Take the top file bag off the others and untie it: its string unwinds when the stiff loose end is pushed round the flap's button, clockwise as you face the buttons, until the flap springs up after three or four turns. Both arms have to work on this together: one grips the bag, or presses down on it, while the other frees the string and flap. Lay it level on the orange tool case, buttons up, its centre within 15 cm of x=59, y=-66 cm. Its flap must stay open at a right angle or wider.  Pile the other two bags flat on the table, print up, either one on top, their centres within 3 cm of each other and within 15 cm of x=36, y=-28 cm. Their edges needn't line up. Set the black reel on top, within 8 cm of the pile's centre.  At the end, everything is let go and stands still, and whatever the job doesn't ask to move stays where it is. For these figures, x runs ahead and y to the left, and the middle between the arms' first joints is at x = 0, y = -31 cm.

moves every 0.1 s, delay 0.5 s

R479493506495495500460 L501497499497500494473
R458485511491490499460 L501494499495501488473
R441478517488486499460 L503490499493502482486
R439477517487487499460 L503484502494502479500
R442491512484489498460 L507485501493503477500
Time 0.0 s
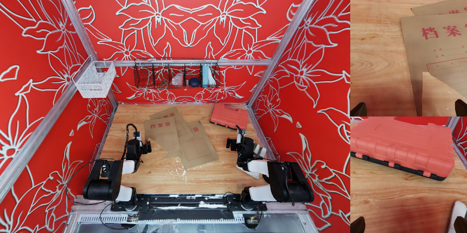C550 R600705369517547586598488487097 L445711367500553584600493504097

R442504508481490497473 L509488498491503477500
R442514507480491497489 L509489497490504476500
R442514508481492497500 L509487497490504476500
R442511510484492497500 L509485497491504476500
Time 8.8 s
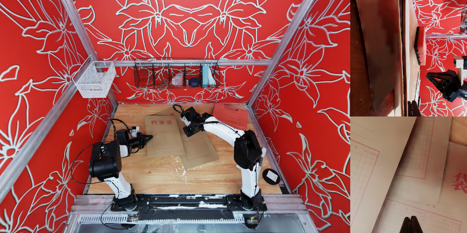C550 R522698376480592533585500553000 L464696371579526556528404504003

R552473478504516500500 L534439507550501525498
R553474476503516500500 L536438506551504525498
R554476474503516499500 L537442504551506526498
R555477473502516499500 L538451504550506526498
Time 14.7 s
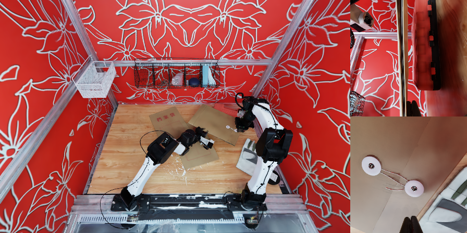C550 R600693375492600500599508488000 L559701387582501557501600497003

R489508497495498505500
R490507497497498504500
R491506496498498504500
R492507496498498503500
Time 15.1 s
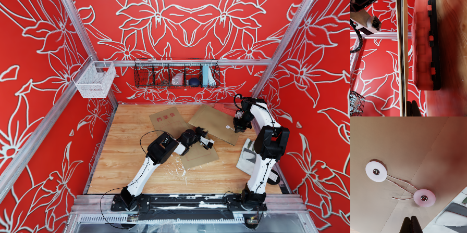C550 R598696376486599496598513488000 L559701387582501557501600497003

R492507495498498503500
R492506495497498503500
R492505495497498503500
R493504495497498503500
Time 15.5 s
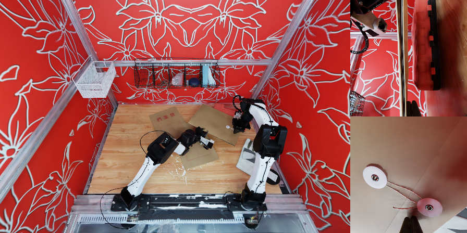C550 R597698376483598493598516487000 L559701387582501557501600497003

R493504495497498502500
R493504495497498502500
R494504495497498502500
R496503495
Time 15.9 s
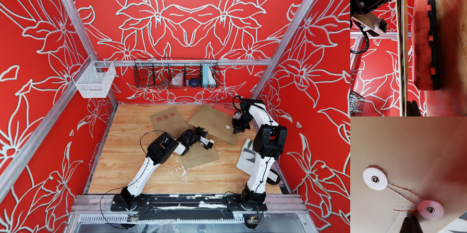C550 R596699376483598493598516487000 L559702387582501557501600497003

R498502496
R500501497
hold
hold
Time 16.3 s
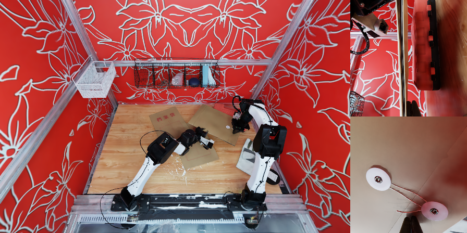C550 R595699376482598493598517488000 L559702387582501557501600497003

hold
hold
hold
R499499503502500500500
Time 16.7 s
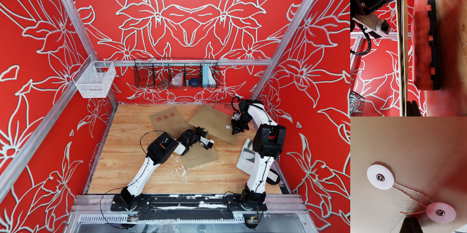C550 R595700375481598490598518489000 L559702387582501557501600497003

R497498505504500501500
R495498510506500502500
R494497515508500503500
R494495522511500503500 L500497500
R496494526513500502500 L500497500
R500494528514500500500 L500497500
R503495529515500498500 L500497500
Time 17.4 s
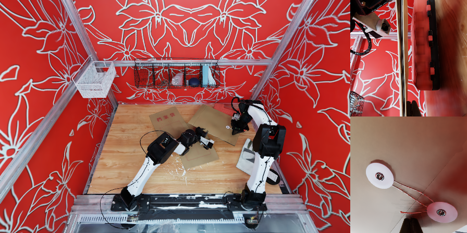C550 R594701375480597490598519489000 L559702387582502557500600497003

R507495529515501495500 L500497500
R511495528514501493500 L500497500
R516494526513501489500 L500497500
R521493526513502486500 L500496500
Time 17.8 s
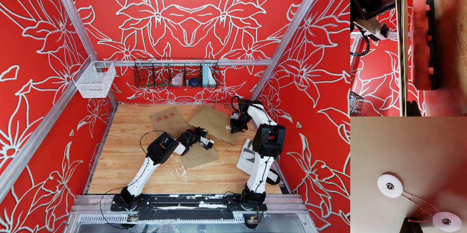C550 R593701378478597496597522490000 L559702387582502557500600497003

R525493522511502484500 L501496499
R528493519510503482500 L501496499
R530493514508503481500 L500497499
R533493510506504480500 L500497500
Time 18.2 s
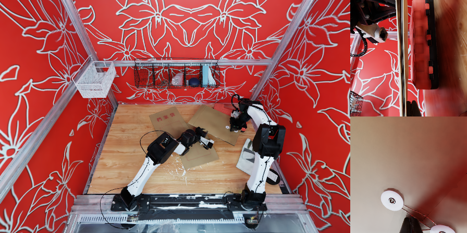C550 R594701383479598504597521492000 L558702387582502558500600497003

R534492505503504479500 L499496502
R536491501502504479500 L498496502
R535490496500504480500 L498496502
R533490493498504481500 L499495502
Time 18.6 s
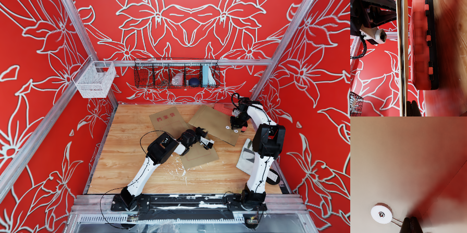C550 R598702387489599509599512493000 L559702386582503557499600497003

R529490487496503483500 L499496502
R526490483494503485500 L499496502
R521490480492503488500 L498496502
R518490477491502490500 L498496503
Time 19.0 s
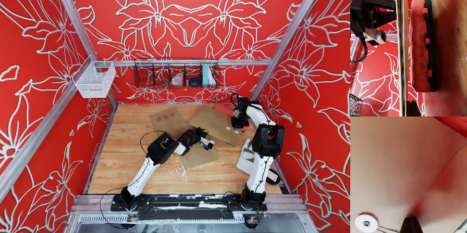C550 R603703387502600508600499493000 L559703386583503556499600496003

R513491475490502494500 L496496505
R508491474490502496500 L496496505501497499498
R502491474490502500500 L496497505
R498492474490502503500 L496497505
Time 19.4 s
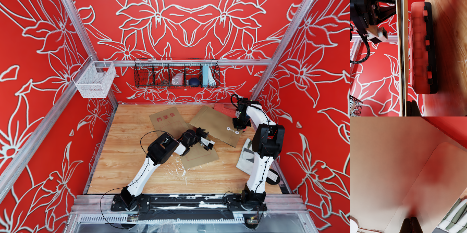C550 R607703384512599503599488492000 L560703385584503555499600496003

R492492475491502507500 L496498505
R488492478492502509500 L497498504
R483492481493503512500 L497499503
R479492484495503515500 L498499502
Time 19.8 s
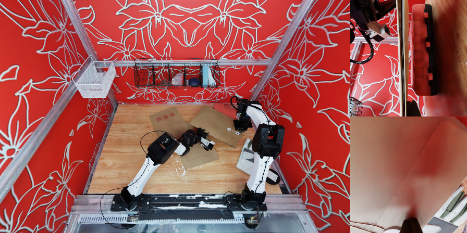C550 R608702379515599495599485493000 L560702384584502554499600497003

R477492489497504516500
R475492494499504517500
R475491499501504517500 L502498498
R475491504503503517500 L504498496
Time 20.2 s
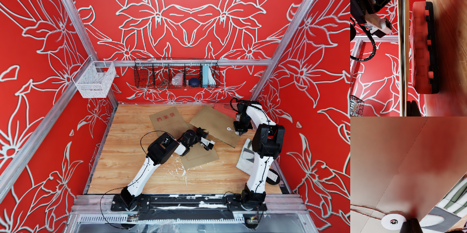C550 R606702374511599488599488494000 L560702385583502555499600497003

R477491509506503516500 L505498495
R478491514508503515500 L505499494500503500498
R481491520511502513500 L506499494500504500498
R484491525513502512500 L505499494500504500498
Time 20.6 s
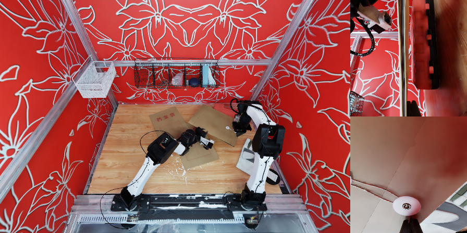C550 R601702372498599485600500492000 L558702387582502558499600497003

R488492529515502509500 L505499495500504500498
R492492532516501506500 L506499493500504500498
R498492534517501502500 L507499492500504500498
R503493536518501499500 L506499493501504501498
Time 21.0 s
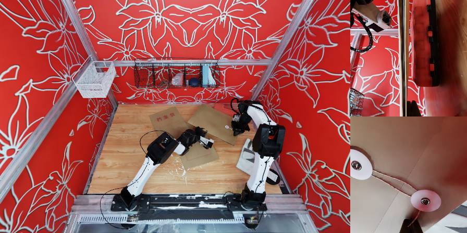C550 R596702373486598487599513490000 L557702388580502559500600497003

R509493537519501495500 L506499493501504501498
R514493537518501492500 L506499494501503501498
R519493533517502489500 L505499495
R524493531515502485500 L503499497
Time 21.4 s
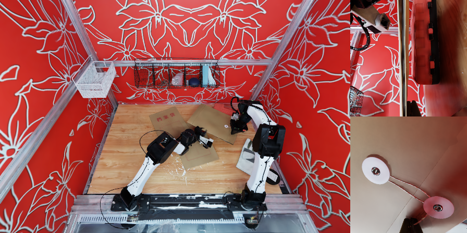C550 R593701377479598493597520490000 L557702389580502560500600497003

R528493527513503483500 L501499499
R531493524512503481500
R533492519510503480500 L498498503
R534492514508504479500 L496498505
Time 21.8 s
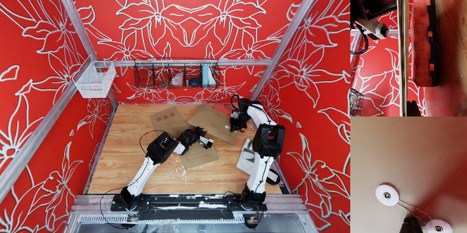C550 R594701382480598502598520492000 L558702388581502558500600497003

R533491508505504480500 L496498506
R533491502502504480500 L495499507500497500498
R533491496500504480500 L494498508500496499498
R534490492498504481500 L495498507500496499498
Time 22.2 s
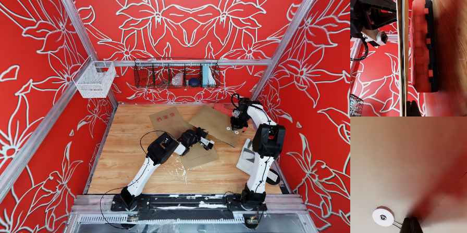C550 R598702386490599507599511492000 L559702385583502555499600497003

R529490487495503483500 L496498506
R526491481493503485500 L496498506500497500498
R520491478492502489500 L496499506
R516491476491502492500 L496499506500497500498
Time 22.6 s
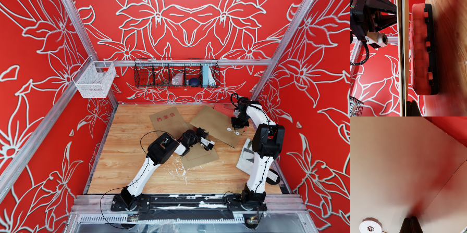C550 R603703386502600507600498493000 L560702385584502554499600497003

R510491474490502495500 L496499505
R506491472489502498500 L497499505
R500492472489502501500 L497500504
R496492474490502504500 L497500504
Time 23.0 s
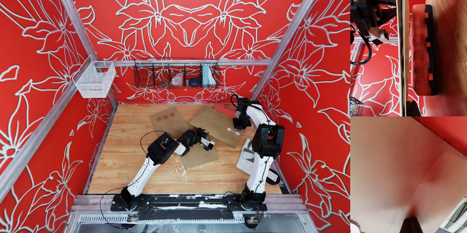C550 R608702384513599503599487492000 L560702384584502554499600497003

R497492480493502504500 L498500503
R493492483494502506500 L498500502
R491492486495502507500
R490492486496503508500
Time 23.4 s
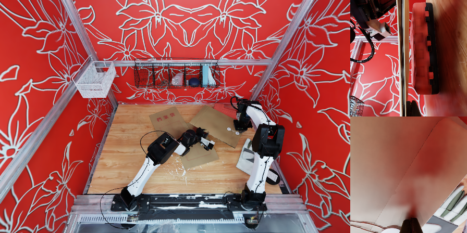C550 R608702378515599494599485493000 L560702385584502555499600497003

R492492489497503507500
R492492491498503507500 L501500498
R491492492498503507500 L502500498
R489492493498503508500 L502500497
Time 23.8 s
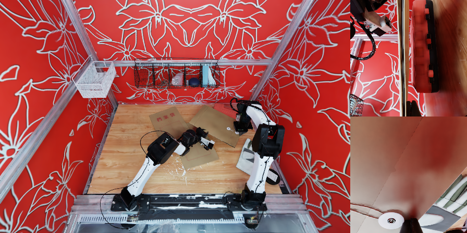C550 R607702374512599488599487494000 L559702386583502556499600497003

R488492494499503509500 L502499497
R489492495499502508500 L502499497
R492493496500502506500 L503499497
R494493497500502505500 L503499497
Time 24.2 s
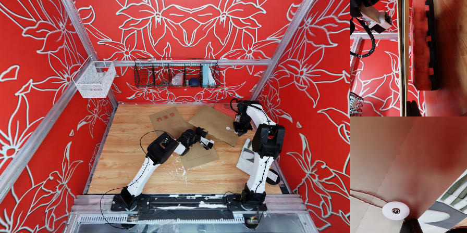C550 R605702373507599485599492493000 L559702386582502557499600497003

R495493498500502504500 L503499497
R495493498500502504500 L503499497
R496493498501502503500 L502499497
R497494499 L502500498
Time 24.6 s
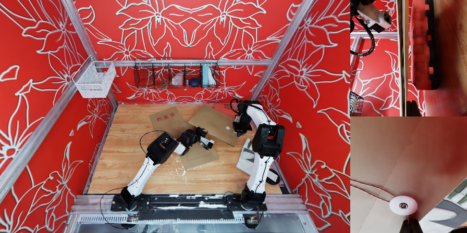C550 R603702372501599484600497492000 L559702387582503557499600497003

R499495500 L502500498
R499495500 L502500498
R500496501 L501500499
R501497501
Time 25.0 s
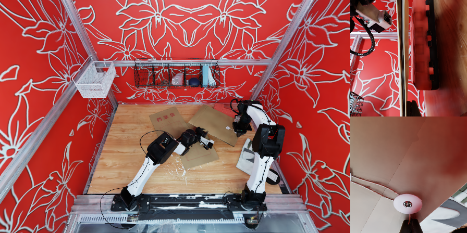C550 R602701371499599483600500492000 L559702387582502557499600497003

R501498501
L501503499
L501504499
L500504499
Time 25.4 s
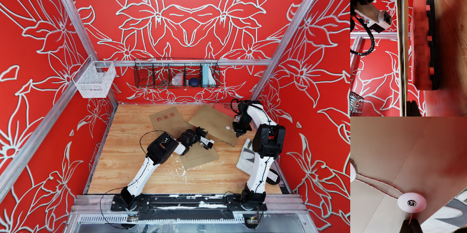C550 R601701371497599483600502491000 L559702386582502557500600497003

L500504500
L500503500
L500503499
L500504500
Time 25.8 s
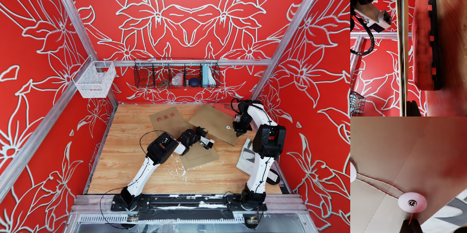C550 R601700371497599484600502491000 L559701387582501557500600497003

L500503500
L500503500
L500503500
L500503500
L500503499
L500503499
L500503500
R499500498500500501500 L500503500
R497499496501500503500 L500503500
R492498498501501506500 L500503500
R488498501502501509500 L500503500
R484499506504501512500 L500503500
R481499511506501513500 L499503500
R482498515508501513500 L499503500
R482497519509501513500 L499503500
R486497522510501511500 L500503499
R489497524511500509500 L500503499
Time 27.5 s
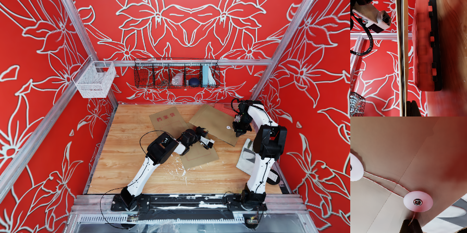C550 R599700370493599485599505490000 L559701386583501556500600498003

R494498526512500505500 L500503499
R498498527513500503500 L500503499
R503498527513500499500 L500503499
R506499527513500497500 L500503499
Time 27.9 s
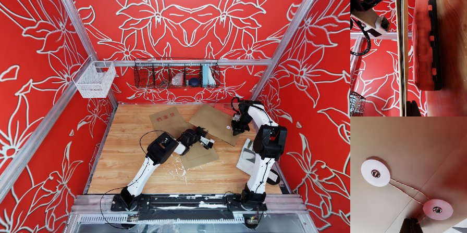C550 R595700374483598491598516489000 L559701387582501557500600498003

R511499524511500494500 L500503499
R516499523511501491500 L500503499
R520499520509501488500 L500503499
R523499517508501486500 L500502499
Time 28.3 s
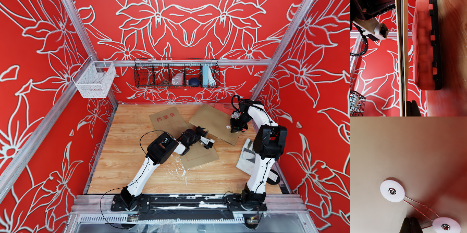C550 R593699379479598500597521491000 L559701387582501557501600498003

R526499512506502484500 L500502499
R528499509504502483500 L499502500
R528498504502502483500 L499502500
R529498500500503482500
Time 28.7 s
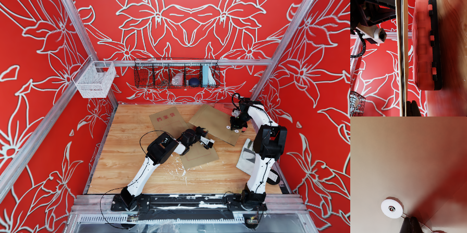C550 R595700385483598509598518492000 L559701387582501557500600497003

R528497495498502483500
R527497491496502483500
R524497487494502485500
R522497483492501486500
